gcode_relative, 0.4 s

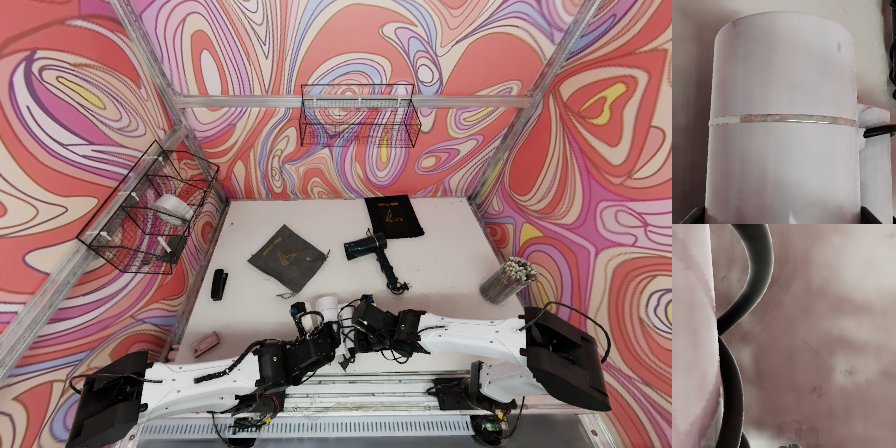R 128 -3 28, 12 40 -91, 12 -91 -39, 0. L 154 87 63, 65 -40 -64, 14 -77 62, 65. Camera -60 62 799, 64 0 -77, -1 -100 -1

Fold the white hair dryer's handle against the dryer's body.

T1 G91 G1 X1.5 Y-3.2 Z-0.3 A-0.1 B-0.3 C-0.3 S0.0
T2 G91 G1 X0.1 Y0.9 Z-1.1 A0.7 B0.2 C-0.1 S50.2
